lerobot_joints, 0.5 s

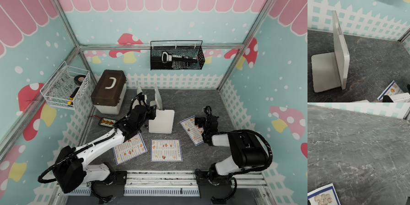R joints 2 90 21 45 11 -7, 384 -318 92, 90 -14 -41, -6 -98 20, 94. L joints -42 74 51 3 -16 -30, 340 61 263, 85 -40 -34, -26 -88 39, 47. Camera -119 48 881, 62 0 -78, 0 -100 0
{"right_j1.pos": 1.9, "right_j2.pos": 89.9, "right_j3.pos": 21.0, "right_j4.pos": 44.9, "right_j5.pos": 10.5, "right_j6.pos": -7.4, "right_grip.pos": 100, "left_j1.pos": -42.4, "left_j2.pos": 73.9, "left_j3.pos": 50.7, "left_j4.pos": 3.1, "left_j5.pos": -15.6, "left_j6.pos": -29.7, "left_grip.pos": 50}

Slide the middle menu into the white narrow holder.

{"right_j1.pos": 1.9, "right_j2.pos": 89.9, "right_j3.pos": 21.0, "right_j4.pos": 44.9, "right_j5.pos": 10.5, "right_j6.pos": -7.4, "right_grip.pos": 100, "left_j1.pos": -57.9, "left_j2.pos": 90.1, "left_j3.pos": 79.2, "left_j4.pos": -30.0, "left_j5.pos": -8.2, "left_j6.pos": -46.9, "left_grip.pos": 36}
